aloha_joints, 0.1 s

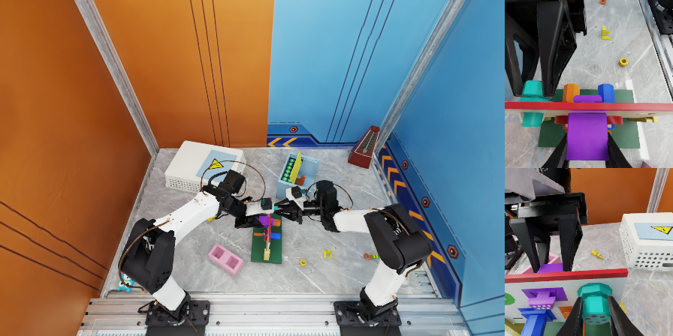R joints 20 103 43 37 -64 -18, 310 -27 144, 7 98 -17, 100 -7 -4, 27. L joints -30 93 66 -40 39 56, 261 37 143, -4 -70 -71, -100 7 -1, 34. Camera -127 61 900, 64 0 -77, 0 -100 0
[-0.519, 1.628, 1.156, -0.703, 0.685, 0.984, 0.36, 0.353, 1.800, 0.749, 0.642, -1.117, -0.318, 0.28]

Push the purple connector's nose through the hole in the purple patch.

[-0.519, 1.628, 1.156, -0.702, 0.685, 0.984, 0.00, 0.371, 1.804, 0.751, 0.665, -1.098, -0.323, 0.42]
